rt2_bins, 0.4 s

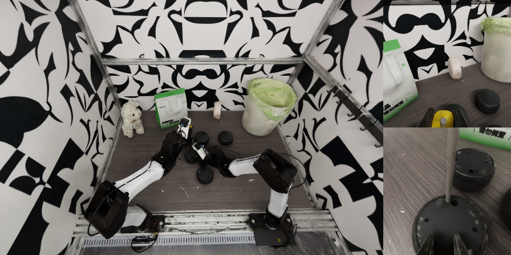R 335 49 57, 54 67 -51, 78 -63 0, 22. L 375 82 269, 89 -44 -12, -45 -89 -2, 22. Camera -129 98 898, 63 -3 -78, -2 -100 2

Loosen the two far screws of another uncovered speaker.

0 128 128 128 128 128 128 197 125 127 130 126 127 184 255
